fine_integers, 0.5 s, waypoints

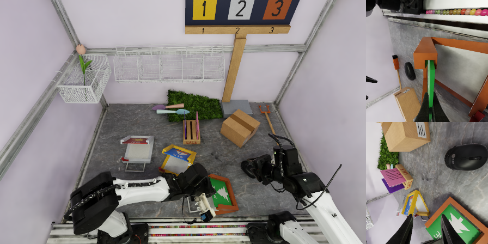R 225 -227 172, 60 32 -73, -64 -35 -68, 40. L 141 -63 99, 10 -72 -68, -9 68 -73, 3. Camera -117 64 877, 63 -1 -77, -1 -100 0
22457,-22664,17249,-21051,12578,-5000,3960,14090,-6340,9879,-1884,28238,-12284,308

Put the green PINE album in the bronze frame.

22401,-22611,17232,-20911,12606,-5050,4052,14087,-6540,9279,-1900,28400,-11962,0
